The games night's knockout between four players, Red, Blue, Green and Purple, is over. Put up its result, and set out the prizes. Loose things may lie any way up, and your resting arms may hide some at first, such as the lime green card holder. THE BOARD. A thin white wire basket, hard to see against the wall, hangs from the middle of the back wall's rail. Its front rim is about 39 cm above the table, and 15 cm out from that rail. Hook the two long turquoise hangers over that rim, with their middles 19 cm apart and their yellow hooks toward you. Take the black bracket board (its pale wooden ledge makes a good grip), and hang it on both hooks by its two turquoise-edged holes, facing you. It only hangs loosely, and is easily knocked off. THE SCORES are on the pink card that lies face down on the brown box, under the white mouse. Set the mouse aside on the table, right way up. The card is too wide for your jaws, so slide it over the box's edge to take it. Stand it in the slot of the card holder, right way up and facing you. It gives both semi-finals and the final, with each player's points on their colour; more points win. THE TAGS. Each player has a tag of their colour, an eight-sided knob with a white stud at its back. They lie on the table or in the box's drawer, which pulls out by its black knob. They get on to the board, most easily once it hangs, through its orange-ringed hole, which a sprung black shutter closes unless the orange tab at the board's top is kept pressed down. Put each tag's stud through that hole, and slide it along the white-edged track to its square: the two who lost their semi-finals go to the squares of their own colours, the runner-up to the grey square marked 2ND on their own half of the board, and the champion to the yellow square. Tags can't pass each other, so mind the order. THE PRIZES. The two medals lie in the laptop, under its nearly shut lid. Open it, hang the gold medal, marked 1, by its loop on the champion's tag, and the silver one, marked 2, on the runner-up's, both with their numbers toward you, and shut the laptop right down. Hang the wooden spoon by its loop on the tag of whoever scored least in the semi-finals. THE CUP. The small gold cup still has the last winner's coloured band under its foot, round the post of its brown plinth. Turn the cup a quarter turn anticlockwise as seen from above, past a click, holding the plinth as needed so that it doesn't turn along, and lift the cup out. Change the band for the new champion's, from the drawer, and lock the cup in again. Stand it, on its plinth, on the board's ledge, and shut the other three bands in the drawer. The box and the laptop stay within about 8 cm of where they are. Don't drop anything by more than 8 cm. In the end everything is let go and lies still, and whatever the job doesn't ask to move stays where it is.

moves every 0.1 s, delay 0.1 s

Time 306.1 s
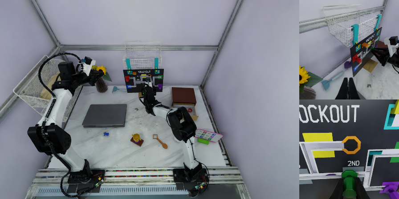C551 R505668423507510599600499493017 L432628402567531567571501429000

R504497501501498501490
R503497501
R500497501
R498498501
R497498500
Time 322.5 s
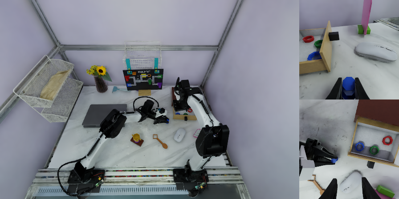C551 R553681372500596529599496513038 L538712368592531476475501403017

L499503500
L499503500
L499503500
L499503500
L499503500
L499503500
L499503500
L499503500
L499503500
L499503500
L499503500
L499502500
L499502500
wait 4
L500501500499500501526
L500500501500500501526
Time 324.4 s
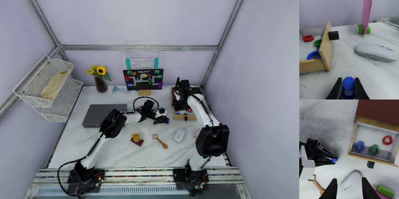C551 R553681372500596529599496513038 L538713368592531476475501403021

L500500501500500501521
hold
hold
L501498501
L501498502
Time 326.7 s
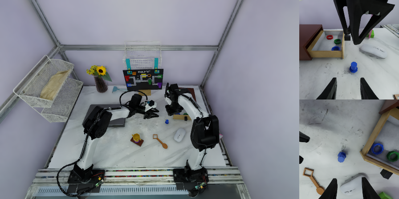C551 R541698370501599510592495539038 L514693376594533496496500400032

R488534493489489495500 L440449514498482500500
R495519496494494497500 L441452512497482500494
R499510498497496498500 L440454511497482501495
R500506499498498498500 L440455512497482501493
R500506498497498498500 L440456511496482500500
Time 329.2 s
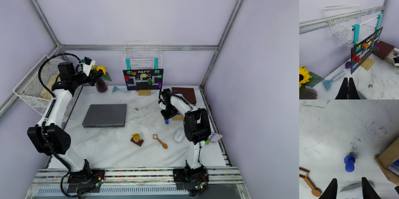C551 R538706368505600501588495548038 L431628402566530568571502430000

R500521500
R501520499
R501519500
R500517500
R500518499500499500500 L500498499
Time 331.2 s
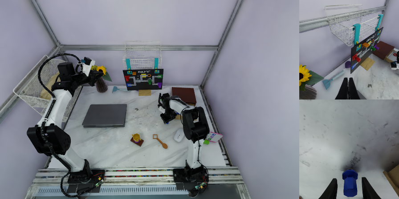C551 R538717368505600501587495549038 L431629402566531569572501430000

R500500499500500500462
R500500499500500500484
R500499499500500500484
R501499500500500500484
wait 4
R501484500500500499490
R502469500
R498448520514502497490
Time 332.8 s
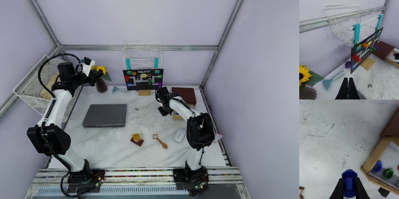C551 R532693380510590542586471542017 L431629402566530569572501430000

R471426549559514509490 L509499510501495500500
R471422549560516514490 L523501514501495500500
R472416546561518519490 L541506518500496500500
R473410543561519524490 L556510520
R476410539559520529490 L561515524498498499500
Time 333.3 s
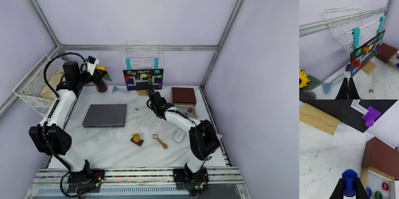C551 R519677393512551585591459512017 L441627404564529571573504432000

R478415536557520532490 L562521529497497499500
R477440535547518531490 L562522532497497499500
R475461533537514528490 L564516531499498499500
R477462536529510524490 L553510532500499499500
R480452539525507522490 L543508534501500499500
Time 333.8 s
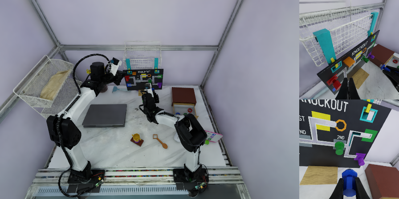C551 R509668405519515597596479484017 L467636411567532567571501430000

R490446536522506519490 L522509536
R498451531518505516490 L509512536501497500500
R504466519512504512490 L502511526500497500500
R505478511508503509490 L500508516
R503483505507502507490 L499504510
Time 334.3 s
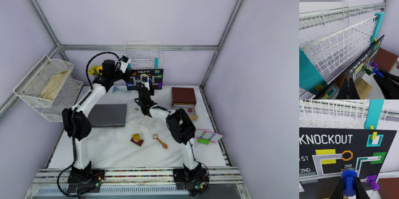C551 R504659417523502597597494477017 L476638421567531567570501429000

R501484503506501507490 L499502508
R500483503506501507490 L500502508
R500483503507501507490 L500503508
R500484502506501506490 L500504507
R501490501504501504490 L500506505
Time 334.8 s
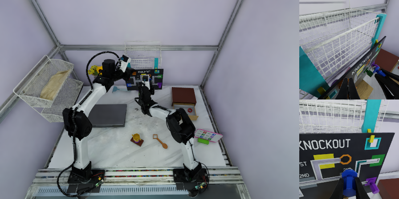C551 R504656417524499597597499476017 L476638422567530568571502430000

R501495501502500502490 L500505503
R501498501
hold
L500498499
hold
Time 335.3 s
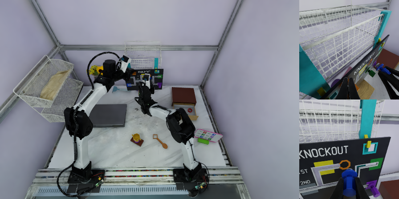C551 R505655418524498597597501476017 L476639423566530568572501430000

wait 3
R500501502 L500506500
R501500504499499500490 L500513500
R501500506 L500519501
R501501507499498500490 L500522500
R499502505 L500513499
R498504504498497499490 L500508499
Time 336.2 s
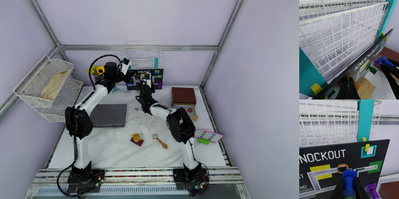C551 R506654420525497597597503475017 L476645424566531568572501430000

R497504503498497499490 L500508498
R498503504498497499490 L500510498
R499502504 L499512497
R498503503 L499509497
R498503504 L499507496
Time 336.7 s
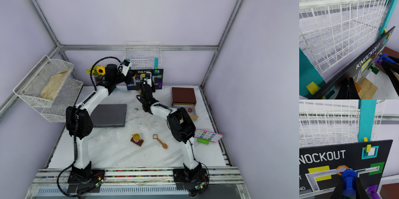C551 R507654421523498597597503477017 L476647425566529569572502430000

R498504505498497499490 L499505496
R499504505498498499490 L499506496
R499503503 L499506496
R498503501 L499506496
R497503500 L499506496
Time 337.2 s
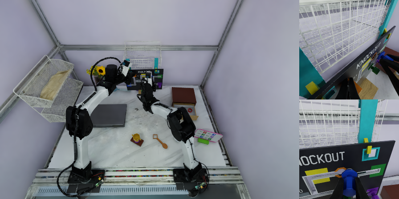C551 R507654422522498598598502478017 L476647425566528569572502430000

R497503500 L499506496
R497503500 L499506496
R497502500 L500505497
R498502500 L500505498
L500505498
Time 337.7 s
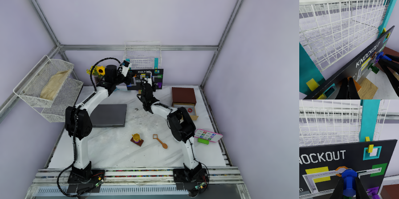C551 R507655422521499598598501479017 L476647424566528569572502430000

L500505498
L501505499
L501505499
L501504499
L501504500
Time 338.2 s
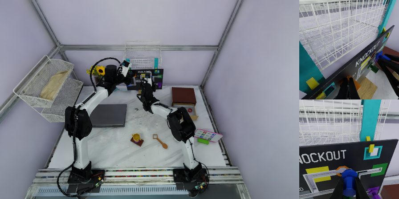C551 R507655422521499598598501479017 L476647424566529569572502430000

L501504500
L501504500
L501504500
L501504500
L500504500
L500504500
L500503500
L501503500
L500502500
L500503500
L500502501
R497500500500497500490 L500502500
R493500501500495500490 L500502500
R491500501501493500490 L501502500
R491500501500494500490 L500502500
R491500501500494500490 L500502500
R491501501500494500490 L500502501
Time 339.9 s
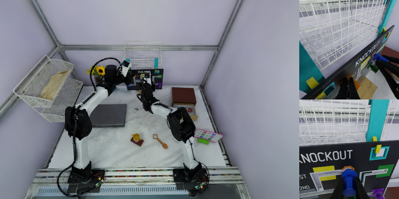C551 R504655423515499599599501485017 L476647424566529569572502430000

R493500501500495500490 L501502500
R495501501500495500490
R495501501500495500490 L500502500
R495501501500495500490 L500502501
R494501500500496500490
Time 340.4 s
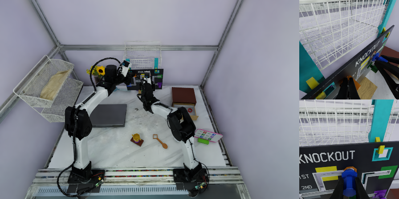C551 R503655423513499599599502487017 L476647424566529569572502430000

R495501499500497500490
R496501499
R497501499
R497501499
R497501499
R497501499
R497501499
R497501499
R497501499
R498501499
R498501499
R498501499
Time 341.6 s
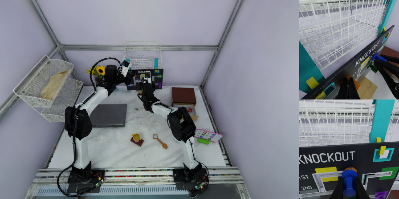C551 R503655424512499599599502488017 L476647424566529569572502430000

R498501499
R498501499
R498501499
R498501499
R498501499
R498501500
R498501500
R498501500
R498501500
hold
R498500502500497499490
R498500504500495499490
R495500503500494499490
R492500502500493499490
R492500500500494499490
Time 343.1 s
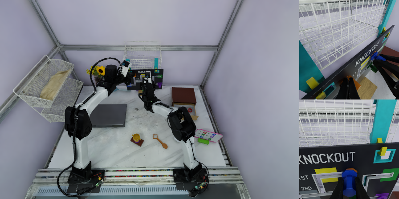C551 R503655425509498600600502491017 L476647424566529569572502430000

R493500500500496499490
hold
R507499501500503500490
R508499501500504500490
R508499501500504500490
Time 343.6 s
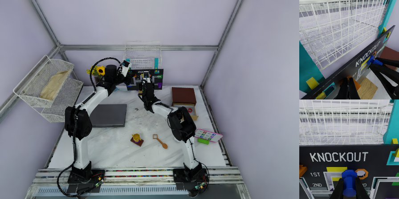C551 R499655425501499600600502499017 L476647424566529569572502430000

R508500501500505500490
R508500501500504500490
R508500501500504500490
R507500501500504500490
R507499501500504500490
R507499501500503500490
R506500501500503500490
R506500501
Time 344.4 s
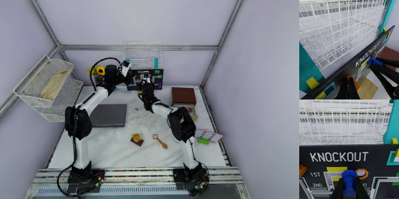C551 R499655424502499600600502498017 L476647424567529569571502430000

R506499501
R506500501
R505500501
R504500501
R502500500
hold
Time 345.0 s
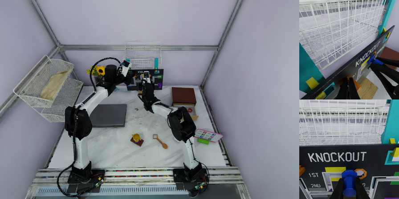C551 R500655424504499600600502496017 L476647424567529569571502430000

hold
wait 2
L498488498
L496476495
L483470489
L472466483
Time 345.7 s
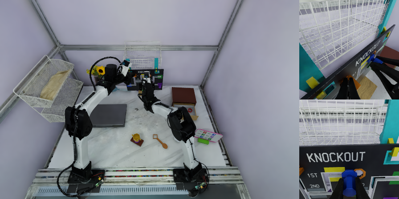C551 R500655424505499600600502495017 L476647423566533567571500430000

L469464483504500498500
R496499498496498499490 L462461479506500499500
R493498496493496499490 L461454476509501498500
R492498495490495498490 L466441473514503497500
R493498497491496499490 L479431476517504497500
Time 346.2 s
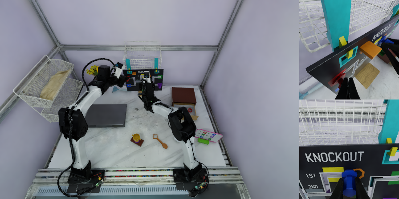C551 R501655424505501600600501495017 L462654420563543564574492433000

R493499498493496499490 L491432482519504497500
R489499498496496500490 L488433481519505497500
R486499498497496500490 L478434477519505497500
R486499498497496500490 L481434477519504497500
R484499498497496500490 L475430478520503497500
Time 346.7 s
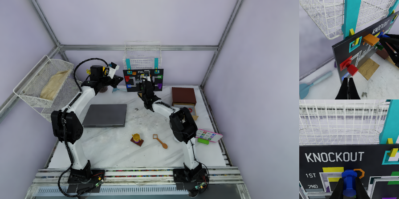C551 R501655424505506600600500495017 L452651415564544563574490433000

R481499498498496500490 L475430476520504498500
R478499498498495500490 L471432472519505498500
R476499499499495501490 L469435471519505499500
R476499499500495501490 L479438476519505499500
R479500500500495502490 L486441477519505500500
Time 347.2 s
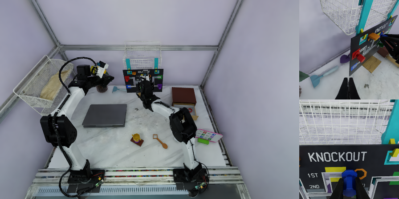C551 R499655423506508600600499494017 L438644410563542565574490434000

R483500501500495502490 L490444478518506500500
R483500501500494502490 L490444478518505500500
R483499501500494501490 L489443479519505500500
R483500501500494501490 L490442481520504501500
R485500500500495501490 L494443481520504501500
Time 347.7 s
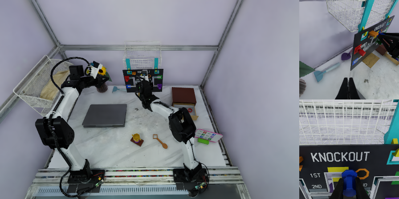C551 R497655423506508600600499494017 L433643407565542564573488433000

R489499500500496501490 L497444482519504501500
R493499500500497501490 L497444483519504501500
R497499500 L495445483519504501500
L496444485520504501500
R501500501 L499443486521504502500
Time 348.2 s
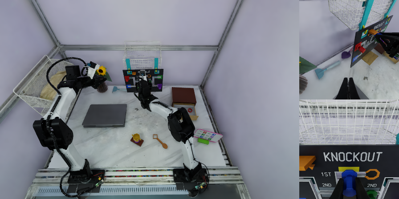C551 R494655423502508600600500498017 L430643406566542563573487433000

L502442487521504502500
L504442487521503502500
L504441488521503502500
L504441488521503502500
L503444489521503502500
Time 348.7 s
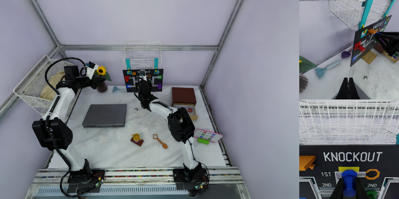C551 R494655423502508600600500498017 L430640404566541563572489431000

L502453493518502501500
L501469499513501501500
L499486503507500501500
L498500506
L498506505
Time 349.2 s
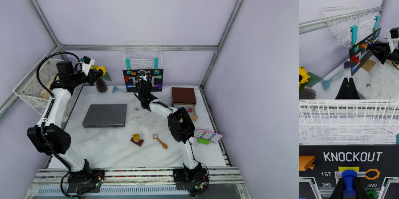C551 R494655423501508600600500498017 L431627401568530567570501429000

L498507504
L498507504
L499508504
L499508504
L499507503
L499505502
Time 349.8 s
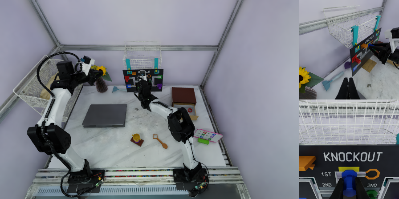C551 R494655423502508600600500498017 L431627402568531567570501429000

L499502501
L499502500
hold
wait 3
R500500501503501500490
R500501503506502500490
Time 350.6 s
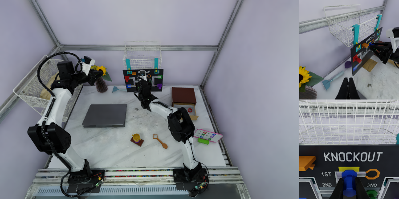C551 R494655423502508600600501498017 L431628402567531567571501429000

R500501503505502500517
R502500501504502499518
R503500499502502499515
R503498498
R503499498
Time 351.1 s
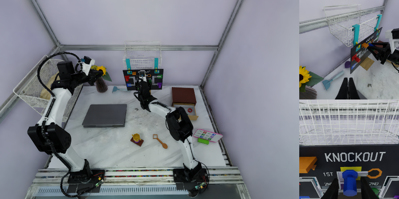C551 R493655425502503600600502498034 L431628402567531567571501429000

R503500498
R502501498
R502502498
R502501498
hold
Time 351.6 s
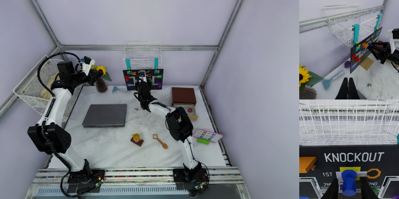C551 R494655424502503600600501498034 L431628402567531567571501429000

R501498499
R500497499
R500497500
R500497500
R500497500
R500497500
R500497500
R500497500
R500497500
R500497500
R500497500
R500497500
R500497500
R500497500
R500497500
R500498500
R500498500
R500498500
R500498500
R500498500
R500498500
R500498500
R500498500
R500503485497498497500 L496514494499494507514
R500509470493497495500 L491529488498487514507
R504525450483492488500 L485543478497480525507
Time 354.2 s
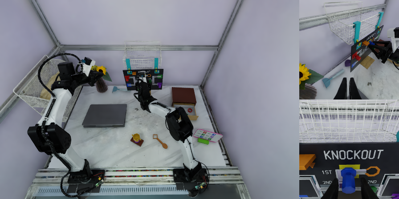C551 R494657423503504600600500497034 L429632402564535568573501431006

R507536438475487482500 L479543472499475533500
R515545434470486480500 L482541466500476538508
R520553434467485479500 L481542465500477539506
R523562434465485479500 L480544465500478541509
R523569432463485478500 L478544466501478542506
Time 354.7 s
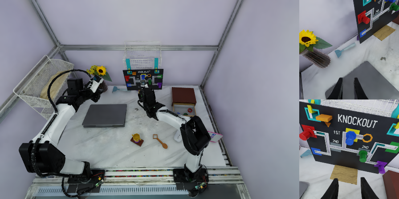C551 R499664398490534594597482517034 L426656385524560576581530450018

R524570430462486479500 L479540467504479543510
R525568428462486480500 L480534468508479543507
R526565427462487482500 L482529469512480542509
R528562426462487482500 L484526470515480541506
R528560425462488483500 L489528470516483540510
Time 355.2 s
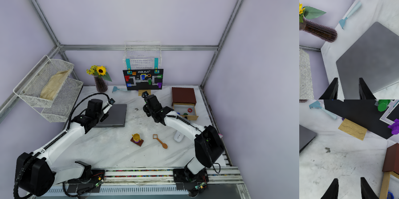C551 R507681375487569571588476540034 L425680367480562576559569459032

R528559424461489484500 L495530470517485538507
R528558424461490484500 L499533474515489533508
R528556424461490485500 L501536479512492528500
R528554427462491486500 L497530487509494520500
R528553430463492486500 L495523492506495514500
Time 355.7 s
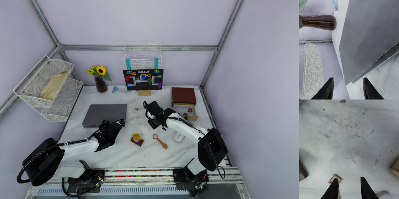C551 R513695355491591540581483557034 L427701354455544577525590463043

R524552442468494487500 L497506499507496507500
R520552453472495488500 L500496502507497503500
R519549461477497489500 L501491503507498500500
R518544467481498490500 L501492502506498500500
R515532474486498493500 L500494501504498501500
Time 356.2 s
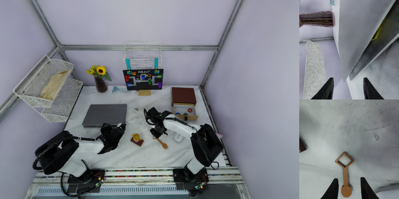C551 R519711340500599511576492565034 L426706353450538577518592466043

R512522481490499494500 L500495500504498501500
R510515485492499496500 L500497500503499501500
R510513486493499496500
R510513485493499495500
R511513485492499495500
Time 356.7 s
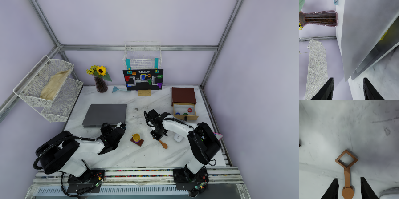C551 R519714338501600509576494565034 L426704353448535578518594470043

R510511487493499495500
R508507489495499496500
R505503493497500498500
R503501496
hold
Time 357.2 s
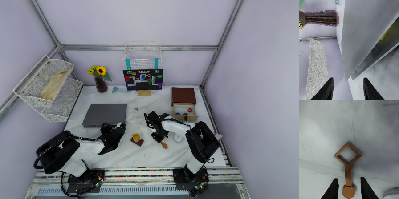C551 R522717335505600503575495566034 L426705353448535578518594470043

hold
L496503506
L492505513
L490507519
L490507524
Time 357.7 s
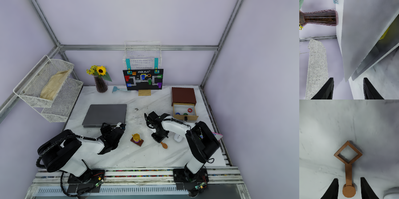C551 R522717335505600502575495566034 L423706355446534577516594469043

L493505526501502497500
L495504527502503497500
L499501520502504497500
L504498514503504496500
L506488511503505496500
